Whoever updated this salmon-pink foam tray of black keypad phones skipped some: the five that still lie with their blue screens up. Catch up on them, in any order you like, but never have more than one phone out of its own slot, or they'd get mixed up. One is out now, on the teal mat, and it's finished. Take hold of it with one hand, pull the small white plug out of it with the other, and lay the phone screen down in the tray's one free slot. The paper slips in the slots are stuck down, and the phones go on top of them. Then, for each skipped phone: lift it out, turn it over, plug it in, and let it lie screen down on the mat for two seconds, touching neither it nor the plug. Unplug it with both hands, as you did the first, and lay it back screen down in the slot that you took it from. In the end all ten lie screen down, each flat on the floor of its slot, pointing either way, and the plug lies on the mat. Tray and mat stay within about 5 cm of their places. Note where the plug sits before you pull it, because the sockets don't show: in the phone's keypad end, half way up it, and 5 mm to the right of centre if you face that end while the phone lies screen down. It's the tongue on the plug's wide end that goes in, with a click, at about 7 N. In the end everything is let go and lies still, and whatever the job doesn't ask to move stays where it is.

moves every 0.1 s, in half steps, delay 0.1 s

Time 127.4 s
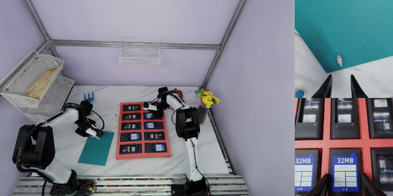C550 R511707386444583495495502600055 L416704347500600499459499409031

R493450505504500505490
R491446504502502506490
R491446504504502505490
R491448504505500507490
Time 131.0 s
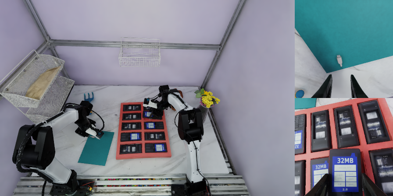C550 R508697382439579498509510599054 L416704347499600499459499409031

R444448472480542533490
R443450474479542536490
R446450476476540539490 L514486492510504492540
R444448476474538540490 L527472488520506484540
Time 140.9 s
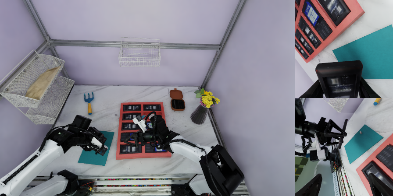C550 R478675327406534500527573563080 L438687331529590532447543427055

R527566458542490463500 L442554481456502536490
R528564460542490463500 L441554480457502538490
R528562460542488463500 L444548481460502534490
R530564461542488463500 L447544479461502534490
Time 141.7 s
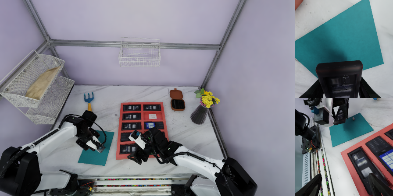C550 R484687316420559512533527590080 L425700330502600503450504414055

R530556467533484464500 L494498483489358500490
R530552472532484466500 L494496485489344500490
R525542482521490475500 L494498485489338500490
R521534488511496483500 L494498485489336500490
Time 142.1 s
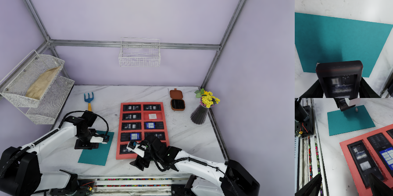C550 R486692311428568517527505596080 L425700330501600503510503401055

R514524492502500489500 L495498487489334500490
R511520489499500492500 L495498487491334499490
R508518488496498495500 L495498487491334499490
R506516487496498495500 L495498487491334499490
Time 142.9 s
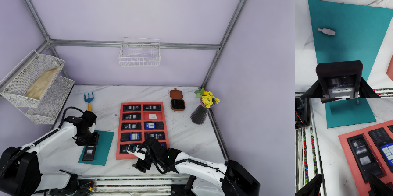C550 R489695311433571519526500596080 L424700330500600503600499508055

L497498486491334499490
L497498486491334499490
L499498485491356499490
L499498485491378499490
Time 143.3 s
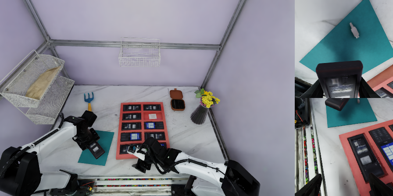C550 R489695310433572518526500597080 L424700330500600503566498575055

L497514486491418499490
L497530486491450499490
L499544485492474501490
L497554482488486502490
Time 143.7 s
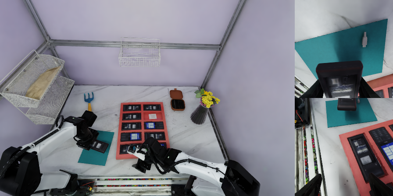C550 R489695310433572518526500597080 L424701330500600504532496595055

L497548482488492502490
L497540486490494502490
L497534486492496501490
L498532484492496501490
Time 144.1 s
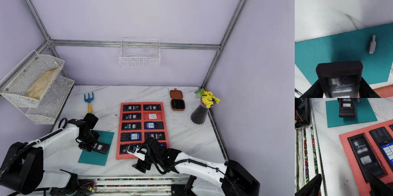C550 R489695310433572518526500597080 L424707330500600503529497596055

L497532480490496502490
L497526480490496502490
L497526480488496502490
L496526478488496502490
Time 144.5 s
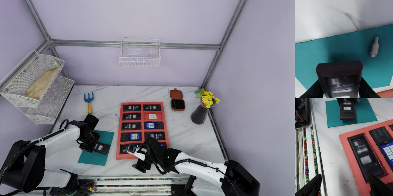C550 R489695310433572518526500596080 L424710331500600504528496596055

L495526476488496502490
L495522474488498502490
L495516476488498502490
L495514476488498502490
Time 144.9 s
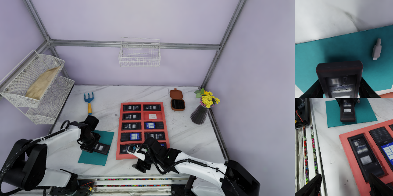C550 R489695310433572518526500596080 L425712331501600505528495596055

L495514474486498503490
L495514474486498503490
L495512476488498502490
L494506479490498502490
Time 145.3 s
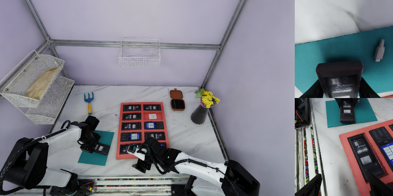C550 R489695310433572518526500596080 L424713330500600503528497596055

L496502484494498500490
L496500491
L499500496
hold
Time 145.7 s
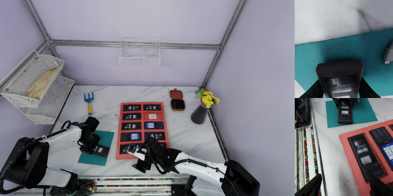C550 R489695310433572518526500597080 L424714328500600500527501596055

hold
hold
hold
L501498502500500500526
L501498502500500500526
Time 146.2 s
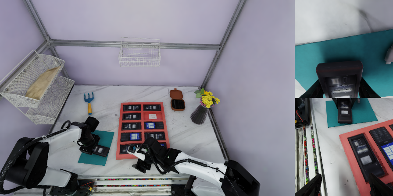C550 R489695310433572518526500597080 L424714328500600499527501596058

L501500502500500500519
hold
hold
hold
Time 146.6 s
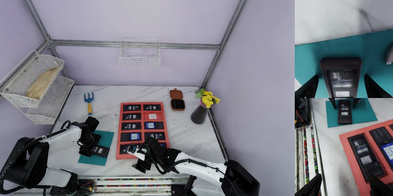C550 R489695310433572518526500597080 L424714328500600499527501596080

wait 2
R471502509 L501490504
R442506517 L501482504
R438500521 L501480504
R421482534505504509500 L501474504
R413472541509506512500 L501470502
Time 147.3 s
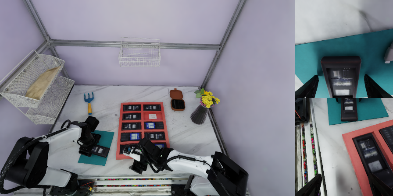C550 R483700309435575514524503597080 L424713328499600498527502596080

R403478543508506510500 L501466502
R403484543507506508500 L499466509
R403486543507506508500 L496468512
R409484543507506508500 L493472515
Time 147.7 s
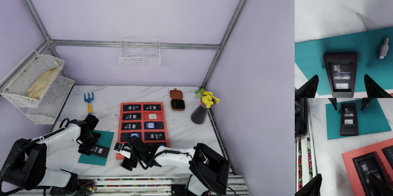C550 R469701313434574514524503597080 L424709328499600498526502596080

R409488541507506506500 L488476530
R410490540507506506500 L483480541
R429492533506506504500 L486486537
R442494528506506504500 L485494540501508502460
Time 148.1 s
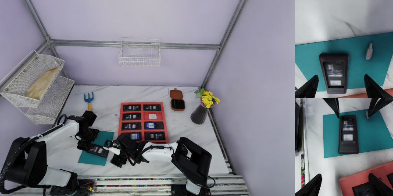C550 R456702317433573514524502597080 L422706333500600499524501597080

R454494526505506502500 L485496540500508500460
R454494526505506502500 L482496543500508500471
R462494523505504502500 L484496538503506501491
R469494520505504502500 L490496530503508501495
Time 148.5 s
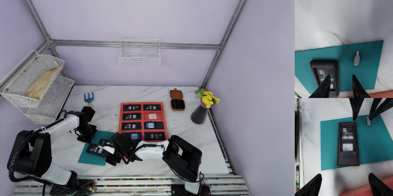C550 R449703319433573515524502597080 L419706339500600498524502597035

R475494518505504502500 L493496526503508501500
R475492518505504502500 L491496527503506501500
R475492518503504503500 L490496525
R475492518503504503500 L490496523
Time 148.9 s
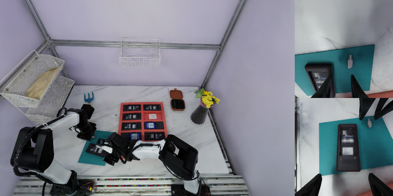C550 R446704320433573515524502597080 L418706343500600498525502597032

R477492517503504503500 L491496522
R478492517505504502500 L491496522
R482492515505504502500 L495498515
R484490515505504502500 L497498510
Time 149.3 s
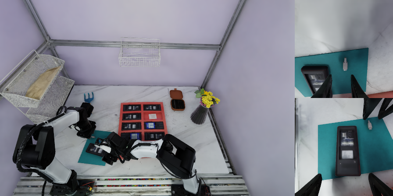C550 R444705321433573516525502597080 L417706346500600499525501597032

R488488513503504503500 L498498505
R489488515503504503500 L498496505
R489488515503504503500 L498498505
R488488513505504502500 L498498505
R490490512 L498498505
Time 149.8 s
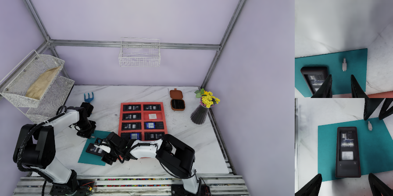C550 R444704321433572516525502597080 L417706346500600499525501597032

R495494508 L498498505
L497498503
hold
hold
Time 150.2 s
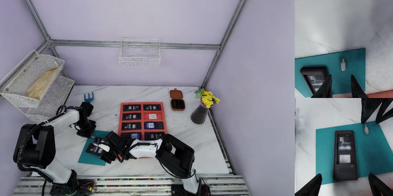C550 R443703323432571518526500596080 L417706347500600499527501596032

hold
hold
R493512503 L501508502496500491500
R485524506 L501514504494500479500
R483534506 L506522504491500471500
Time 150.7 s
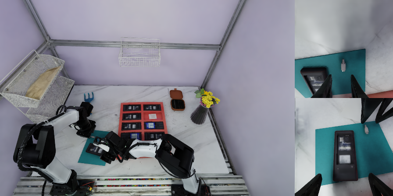C550 R442704323433572518526500596080 L416706347501600499526501596032

R484532504 L512522504492502469500
R486520503 L519516506495504470500
R487510505 L522514507498504473500
R489506504 L520512507502502476500
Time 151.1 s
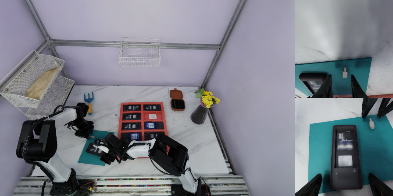C550 R441710323434573518526500596080 L414710347511599493526504597032

R491508505 L517514506500502478500
R494506502 L515516507502502482500
R496502501 L514520503501502487500
L514514503503502490500
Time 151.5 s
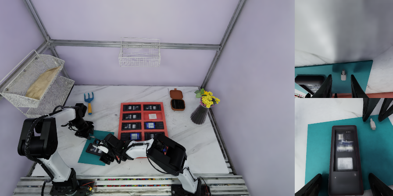C550 R440712324433572518526500596080 L415712347518598492526503596032

L513510501501500491500
L514508497499500492500
L513508495499500492500
L511506496500500494500
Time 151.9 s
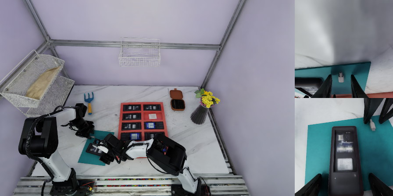C550 R439712324433572518526500596080 L415713348519598493527502596032

L511506496500500494500
L511506494
L508504493
L504502494
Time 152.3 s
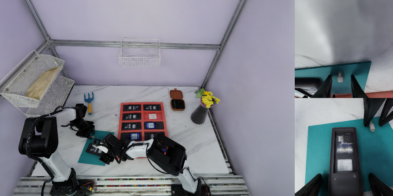C550 R439711324432571518526500596080 L416713348521597493527501596032

hold
hold
hold
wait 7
R502502499497498499461 L500500500500500500468
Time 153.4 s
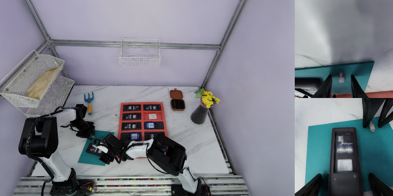C550 R439711324432571518526500596080 L417714347522597492527501596032

R502500499498498501461 L500500500500500500468
R502500499498498501479 L500500500500500500488
R502502499497498499487 L500500500500500500492
R502500499498498501487 L500500500500500500492
